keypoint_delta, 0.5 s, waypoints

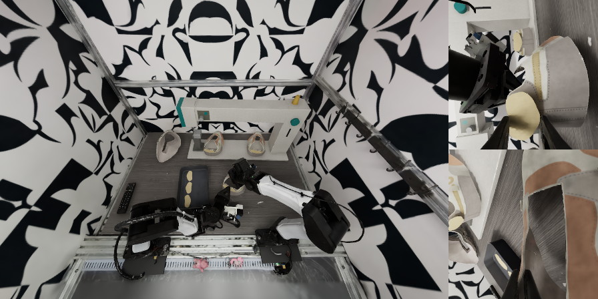R 45 701 376, -37 77 52, 44 64 -64, 5. L 22 698 283, 45 11 89, -10 99 -8, 32. Camera 802, 0 78 62, 100 -1 0

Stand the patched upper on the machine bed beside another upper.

R498502493497507489492500495 L498499500498492502497514501
